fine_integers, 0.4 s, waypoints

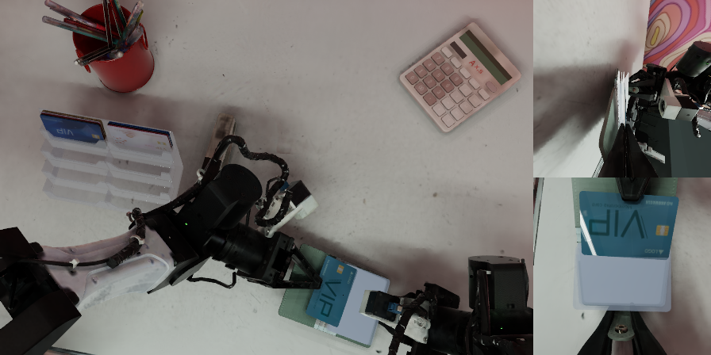R 179 -164 16, 7 62 -78, 99 -14 -3, 21. L 205 -49 63, -22 -89 -40, -4 -40 92, 0. Camera 158 -5 817, 23 6 -97, 18 -98 -1
17893,-16444,1644,-19761,-16980,-6596,2067,20513,-4914,6294,19745,-1854,-1878,18

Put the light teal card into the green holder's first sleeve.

17894,-16435,1652,-19751,-16980,-6603,0,19947,-5434,6322,19684,-1650,-1403,0
